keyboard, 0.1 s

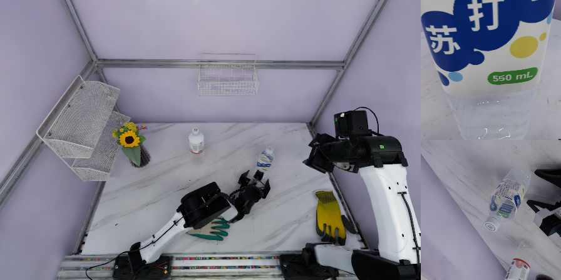R 339 550 397, -13 83 54, -41 45 -79, 57. L 231 848 475, 47 17 87, 88 5 -48, 93. Camera 882, 1 77 64, 100 -1 0

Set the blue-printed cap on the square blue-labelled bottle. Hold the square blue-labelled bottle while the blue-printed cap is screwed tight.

L> a3 r4 s5
